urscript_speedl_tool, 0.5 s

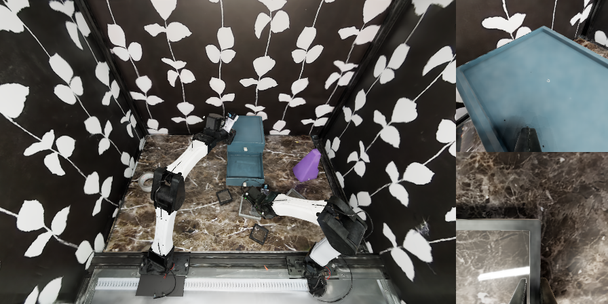R 169 888 345, 6 95 32, 98 0 -20, 13. L 35 671 667, 59 46 66, 74 0 -67, 0. Camera 907, 1 78 62, 100 -1 0

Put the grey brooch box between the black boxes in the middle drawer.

speedl(in_tool([0.029, -0.003, -0.065, 0.06, 0.13, 0.04]), a=5) # right
rq_move(255) # right
speedl(in_tool([0.000, 0.000, 0.000, 0.00, 0.00, 0.00]), a=5) # left
rq_move(255) # left
